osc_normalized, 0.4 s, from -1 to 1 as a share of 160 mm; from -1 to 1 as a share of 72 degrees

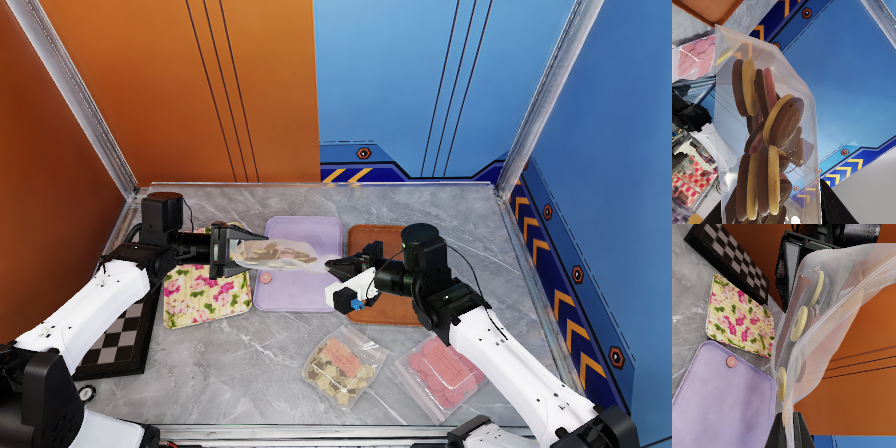R 278 -55 277, 38 89 -27, 49 6 87, 5. L 310 83 281, 6 -99 -16, 71 -7 70, 46. Camera -128 -62 881, 64 0 -77, 0 -100 -1

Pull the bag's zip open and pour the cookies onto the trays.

[-0.007, 0.005, -0.009, 0.111, -0.058, -0.056, 1.00, 0.004, 0.001, 0.005, 0.000, -0.002, 0.001, 0.98]
